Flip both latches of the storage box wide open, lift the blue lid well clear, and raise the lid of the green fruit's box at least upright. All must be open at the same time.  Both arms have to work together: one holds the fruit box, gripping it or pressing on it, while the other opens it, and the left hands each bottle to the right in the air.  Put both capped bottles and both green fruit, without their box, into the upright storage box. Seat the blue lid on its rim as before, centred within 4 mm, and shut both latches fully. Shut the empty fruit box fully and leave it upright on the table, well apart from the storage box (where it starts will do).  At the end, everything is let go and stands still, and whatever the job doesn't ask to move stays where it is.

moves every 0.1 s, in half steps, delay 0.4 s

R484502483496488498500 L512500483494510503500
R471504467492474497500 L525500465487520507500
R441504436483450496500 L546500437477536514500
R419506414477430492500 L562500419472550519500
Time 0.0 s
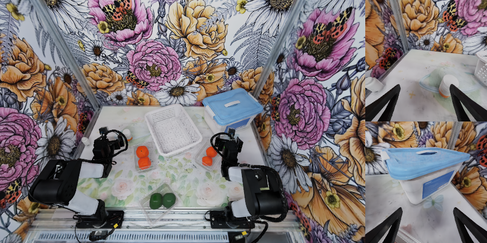C550 R568683380525524594597494476094 L400685383479524595598501521094

R401514397471414489500 L571512406464558522500
R390532388463406488500 L575530402456562524500
R381554379454400484500 L576544394450564527500
R377564372450398483500 L577552388448566527500
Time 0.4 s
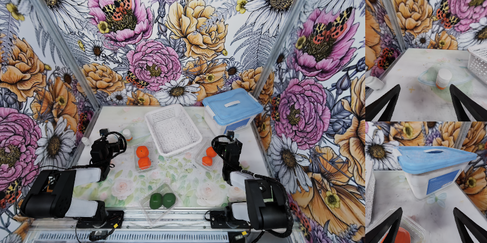C550 R564681375512527596599493489094 L403682377487527595599505512094

R378554365452398483500 L581544381449570529500
R380534365458398484500 L586528377451576529500
R384524361464398483500 L593520368453582531500
R383524355466396483500 L596522356455584531500
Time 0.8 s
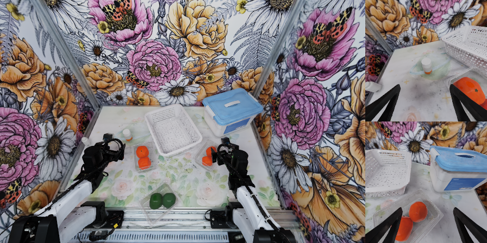C550 R548681357471540587592487537094 L415681361513542590596517478094

R389522352468398483500 L593524348455586531500
R395520354468402483500 L587522345457586532500
R399520353474420484500 L581518347459584532500
R401518355481438490500 L577516348463582532500
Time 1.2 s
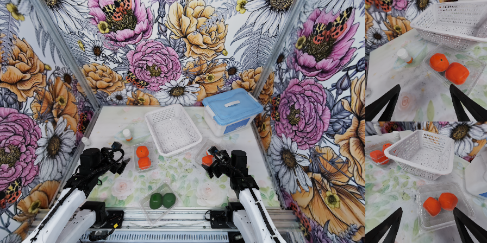C550 R533684343443555562568488573094 L426682347533558574581523446094

R415516372487468493500 L568520355465576532500
R429522397492494497500 L559520365469570533500
R445526431492514497500 L547516389475558529500
R451520455494522499500 L541512409478548524500
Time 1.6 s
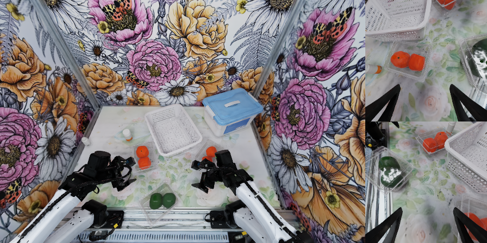C550 R515687321428567519522496597094 L442683325551575542543520412094

R460510484498526502500 L528504439486530518500
R467506495500524504500 L520498458491520511500
R481502510500522504500 L510492479494508505500
R489498513500516504500 L503488492
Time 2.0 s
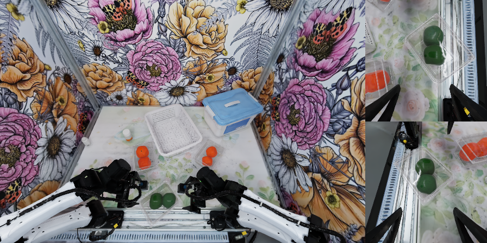C550 R502690300428569503503499600094 L454688303548588505498507400094

R495496513500512504500 L502488500
R497496506500506504500 L500488500
R496498504 L500488500
R496498502 L500488500
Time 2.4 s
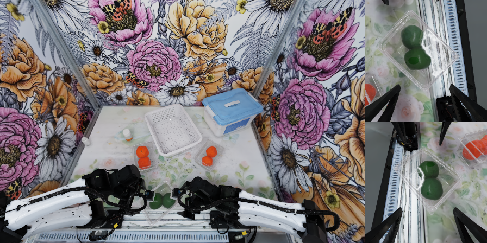C550 R498692297429570507510500599094 L457690296542591495485501401094

L502490500
L500494498
hold
hold
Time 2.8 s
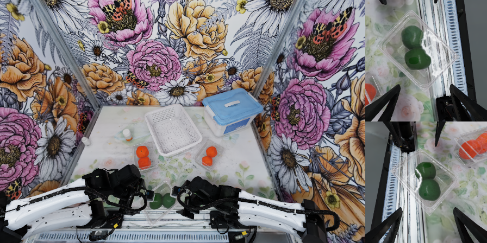C550 R498691298428569510513500599094 L457689296542591495485501401094

hold
hold
hold
R496530502 L506518501
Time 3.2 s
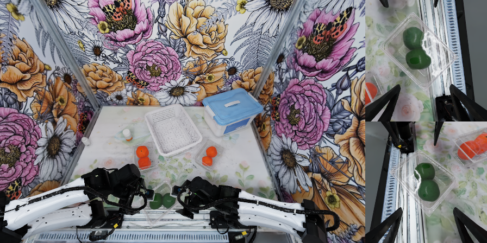C550 R497691298428568510514500599094 L457688296542591494486500401094

R491556507 L510536503
R489566507 L511546505
R483554510 L508546501
R473526511505498510500 L508534501
R467512511505498514500 L510524501
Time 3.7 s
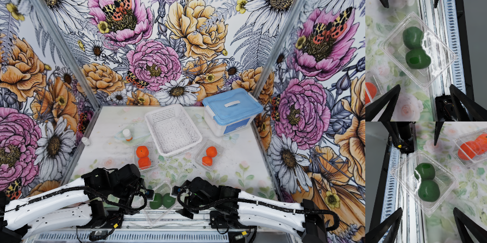C550 R497695298428569510514500599094 L458689296542591495486501401094

R471510511505498512500 L508524501
R477504510505500510500 L504522500
R477496508503500510500 L502524498
R475492509503500508500 L500522498
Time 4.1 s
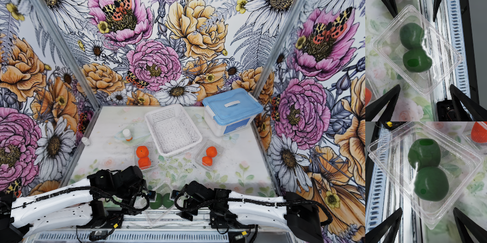C550 R497706298432573509514501599094 L459693296541591494486500401094

R475496507503500506500 L500524498
R474496505 L500526498
R473492507 L500526498
R473488509503500506500 L500524498
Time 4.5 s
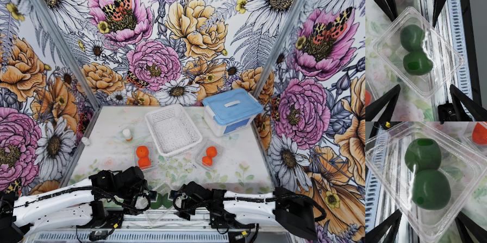C550 R494708299430570509513500599094 L460695296542590494486500401094

R475484509503500506500 L498520500
R477480508503500508500 L498518500
R479478508503500508500 L496518500
R482482506 L494518499
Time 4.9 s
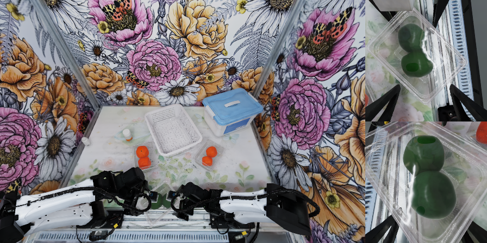C550 R493711299430571509513501599094 L460696296542590494486500401094

R484484506 L494518499
R486486505 L494514499
R488486505 L498506502
R492492503
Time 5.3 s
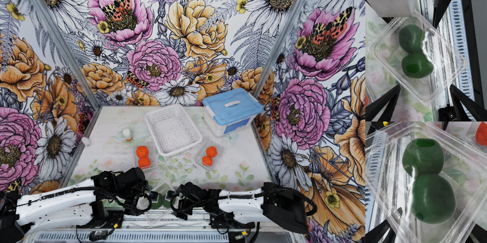C550 R492710299430570509513500599094 L461696296543590494486500401094

R498496502
R500500500
R500502500500500498472 L498502500502498502473
R500502500500500498472 L498502500500498502473
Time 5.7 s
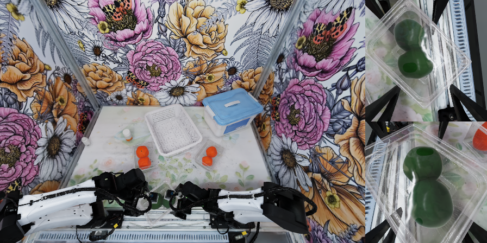C550 R490709300428569510513500599094 L460698296542591494486500401094

R498498498498500500484 L500502500502500500483
R488484501501498508500 L508500499502502498492
R488484501501498508500 L510500501502502496494
R488484501501498508500 L510500501500502496494
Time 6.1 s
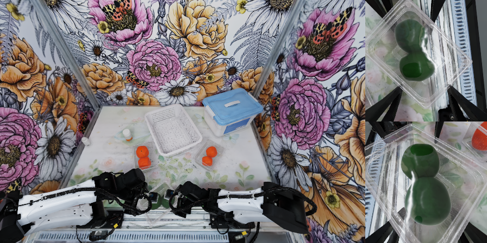C550 R491710300430571510514500599076 L459698296541591495487500401080

R488486501501498508500 L510500501500502496495
R488486501501498508500 L510498501493502491505
R488486501501498508500 L510494501484502483500
R488486501501498508500 L510492499478504478500
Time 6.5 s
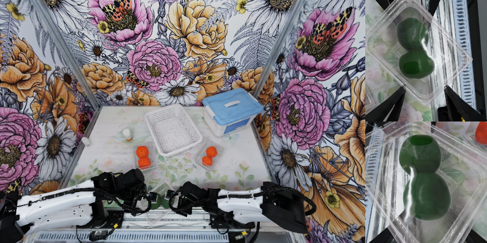C550 R491710300431572510514500599069 L459698296540591495487500401072

R488486501503498508500 L510490499473504475500
R490488501503498506500 L512490497471502473500
R490488501503498506500 L512488497469504469500
R490488501503498506500 L512486499469504469500
R490488501503498506500 L512486499467504467500
R490488501503498506500 L514488497473502475500
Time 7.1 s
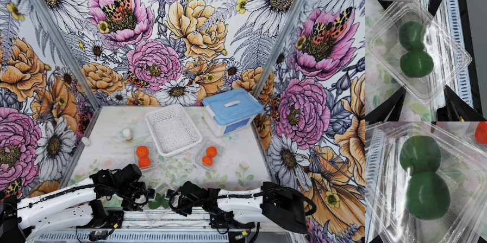C550 R491710300431572509514501599069 L458697297548586485487490401071

R492492501502498504500 L515488492480502480500
R492494499 L517488490484500485500
R492494499 L519490490487500487500
R492494499 L519490490487500487500
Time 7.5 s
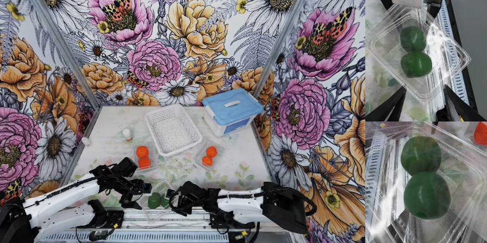C550 R491710300430571509515501599069 L457697298555580476485481403070

R492494499 L517490490487500487500
R492494499 L517490490487498487500
R492494499 L517490490487500487500
R492494499 L519490490487500487500
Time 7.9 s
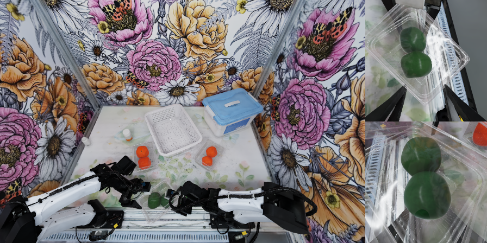C550 R491709300430571510515501599068 L457697298557578474484479403069

R492494499 L519490490487500487500
R492494499 L517490490487500487500
R492494499 L517490490487500487500
R492494499 L517490490487500487500
R494496499 L513492493491500491514
R496498500 L508496495495500494500
R498498500500500500500 L504500500500500498496
R506506499 L494504501500500504489
R506506499500500496527 L494506501500500504514
R506504499500500496527 L496504500498498504516
R510512499499502494515 L496504498498498504512
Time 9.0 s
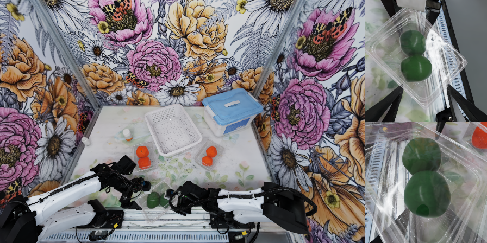C550 R490709300429570510515501599068 L458696298558577473484479404082

R528534495496502482500 L498502496
R532538495496504482500 L498500496
R532538495496504480500 L498500496
R536538494494504480500 L490486497
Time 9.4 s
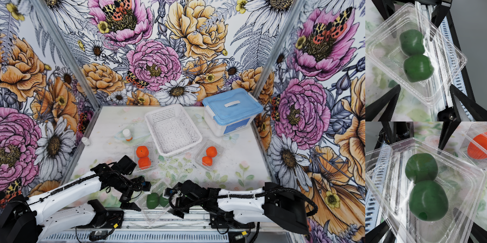C550 R487705300424565510513501599094 L457697299557578474484480403093

R540536494494504482500 L480470498
R546532493496502482500 L477456494493500513473
R552528493496502484500 L480444496492500521473
R557532490494502482500 L488446481496496543485
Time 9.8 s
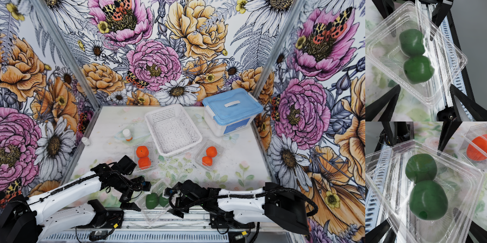C550 R487705300424565510513500599094 L457697298557578474485479403093

R559536488494502480500 L488458465500488564500
R563534484492502479500 L487470451513478567460
R566532479492502477500 L482478460526462564460
R570528477492504477500 L481486468539452548460
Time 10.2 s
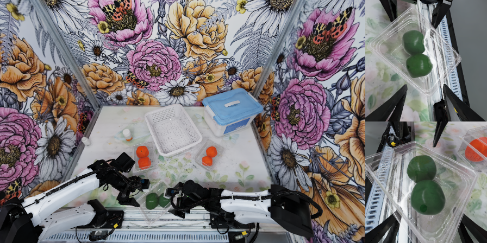C550 R489703300423563510513500599094 L456691299552581474487478403067

R572528475491506475500 L485482475547446531472
R564530479492516479500 L494484482553442509482
R555528484492526481500 L503484486553440491500
R546530495492532485500 L509492487551438469500
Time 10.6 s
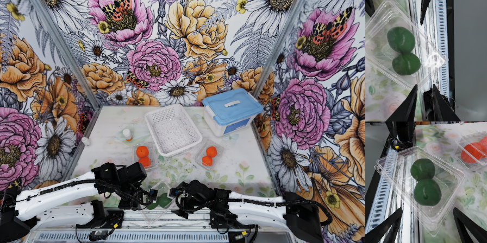C550 R492699299422561511513499599094 L456687289527594481491482402024

R541532508494536484500 L513502491548438453500
R538536518494536484500 L518520494536438434500
R536536519496532484500 L526524497526440415500
R534536519496526484500 L530526503511448408500
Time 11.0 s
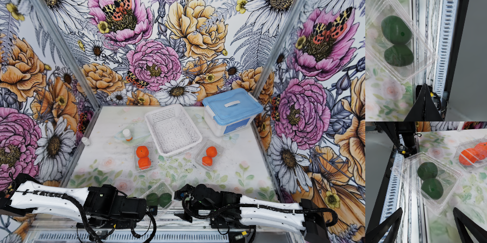C550 R496693295419558512515500599094 L455686279520598506505506400000

R532536515498522484500 L537518504499456406500
R528538515498518484460 L539504508490464419500
R523538514498514484460 L537492506489472433500
R523538514498512484465 L532480503491480453500
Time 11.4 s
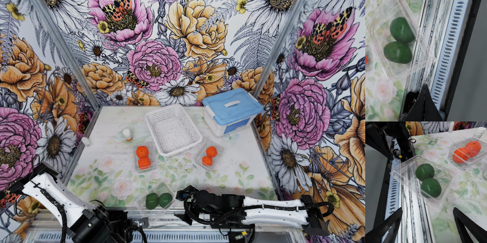C550 R497692294420556519525502597094 L454694274540587529524520405000

R523538512500510482486 L526476503495486468500
R523536512500508484493 L519476506500490480500
R523536510500508484500 L513482509503492486500
R523534510500508484500 L509484511505494489500
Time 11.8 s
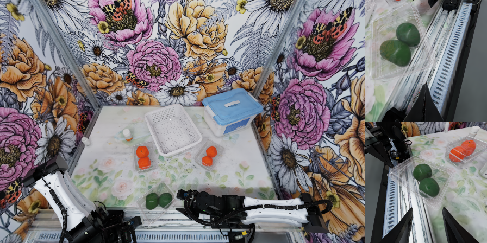C550 R497692295420556523529503596048 L456700274563570533542505409000

R521534508498508484500 L507486511505496491500
R519530506499506488500 L505490510505498493500
R512522503499504492500 L503492506
R508510501 L500496504
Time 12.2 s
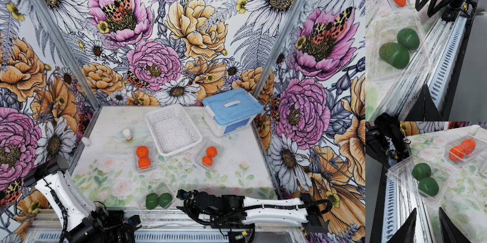C550 R498693296422557524531502595041 L458698273566567533545500411000

hold
R498494500
R496494498
R496494498
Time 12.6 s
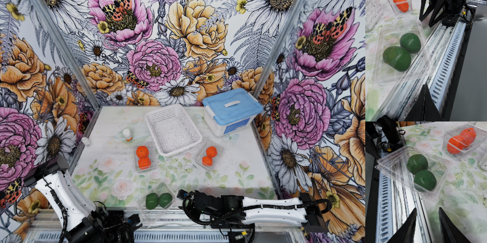C550 R501697297426562526533501594041 L459697274568564536546501411000

R496496498
R496496498
R496496498
R496496498
R496496500
R496496500
R498496500 L506506499500496502500
L514512497500492502500
L520512496498492500500
L524508496496492498500
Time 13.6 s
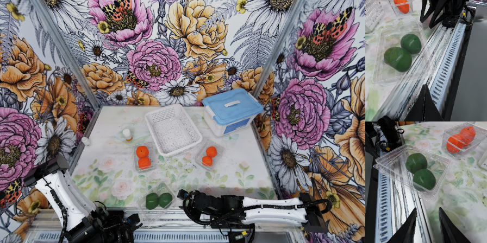C550 R501697297426562526534501594041 L459696275568564536546501411000

R482498506 L526498499493494495500
R465498512 L528496501493496495500
R451498517 L527496505
R441488518 L527500505
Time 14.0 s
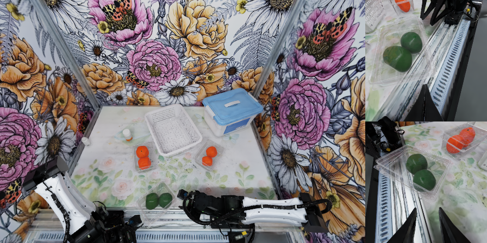C550 R500697297426562526534501594041 L460699275566565539548505412000

R445476514501496512500 L518496502496504500500
R455474509503494514500 L512490497494506501500
R468486503501494514500 L508480495494506499500
R476500500501496510500 L504476498494504499500
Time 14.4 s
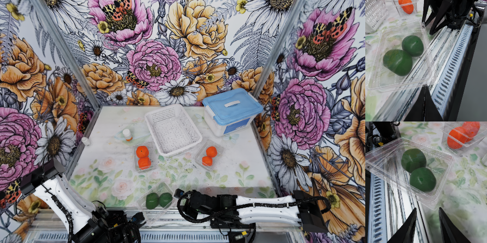C550 R498701299430566527535500594041 L463698277565563541552503414000

R484502498501496508500 L495454509496500500500
R492504497 L487432515496496502500
R498504496 L491432513496494500500
R500504498 L480434522496492502500
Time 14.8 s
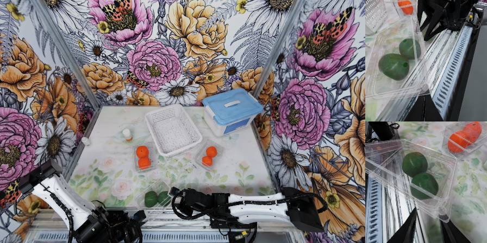C550 R492700300428564527535500594041 L464697278566563540550502414000

R502506498 L467440535501488506500
R504508498 L469448533498488504500
R504510498 L464448542498486502500
R504508498 L455452553498484502500
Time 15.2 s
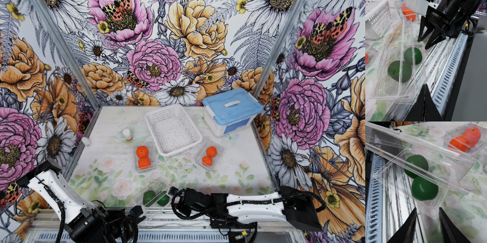C550 R491700300426562527535501594041 L463688280567563540551500414000

R504508498 L462460546500486502500
R506508497 L462466544500488502500
R506508499 L464474540500492504500
R506508499 L469476535498492500500
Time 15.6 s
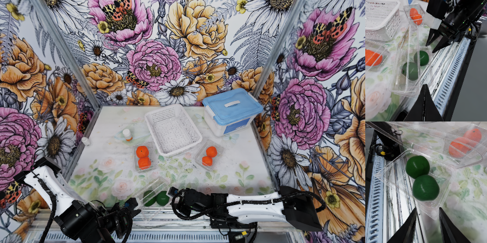C550 R491700300425561526534501594041 L458680285564563543556500417000

R506508497 L475478529
R506508497 L480486520
R504506498 L482488518496500502500
R506508499 L491490507
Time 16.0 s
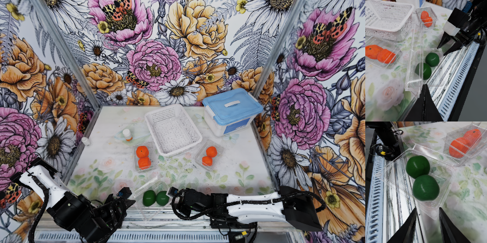C550 R491700300425561526533501594041 L452676293561563548562501421000

R506506499 L494492503496504502500
R504506500 L496490502496504498500
R504506498 L494488505494504497500
R504506498 L494490505494504497500
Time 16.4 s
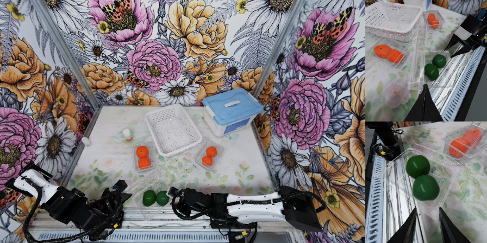C550 R491700300425561526533501594041 L448675298559563551565501424000

R504506500 L494492503494504499500
R504506500 L502492498496506498500
R504506500 L507492493496506496500
R504506500 L509492491496506496500
